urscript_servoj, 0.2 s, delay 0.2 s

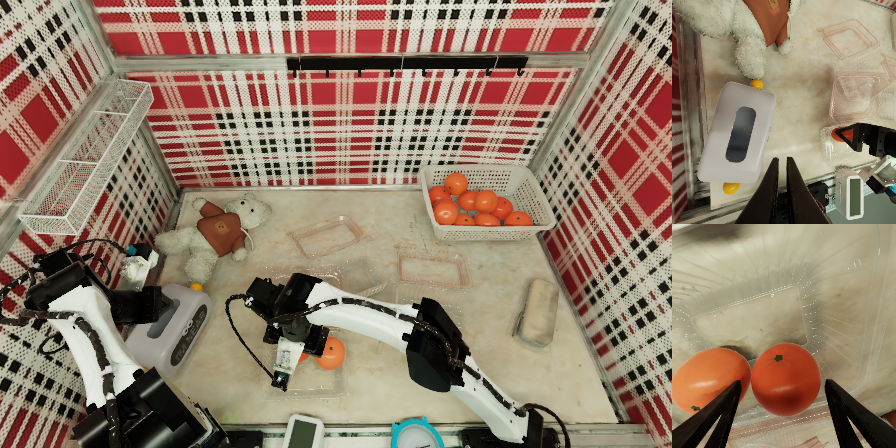R joints 65 139 126 -72 0 -100, 202 144 65, 4 8 -100, 25 96 9, 87. L joints 43 74 71 -77 31 41, 229 402 210, 45 -28 -85, -7 -96 27, 10. Camera -120 55 890, 64 0 -77, -1 -100 0
servoj([1.1429, 2.4201, 2.2015, -1.2567, 0.0073, -1.7396]) # right
rq_move(21) # right
servoj([0.7581, 1.2921, 1.2333, -1.3392, 0.5378, 0.7094]) # left
rq_move(227) # left

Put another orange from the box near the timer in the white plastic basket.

servoj([1.1423, 2.3961, 2.1091, -1.1580, 0.0071, -1.7316]) # right
rq_move(18) # right
rq_move(228) # left
